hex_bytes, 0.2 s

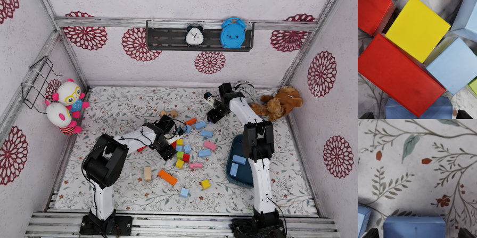R 193 948 681, -24 93 28, 75 0 66, 74. L -54 956 479, 20 97 16, 61 1 -80, 75. Camera 981, 0 82 57, 100 -1 0

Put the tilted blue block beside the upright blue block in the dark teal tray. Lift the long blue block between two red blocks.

7F97FF80E7F77F48092A27FD7FD80F800800800271
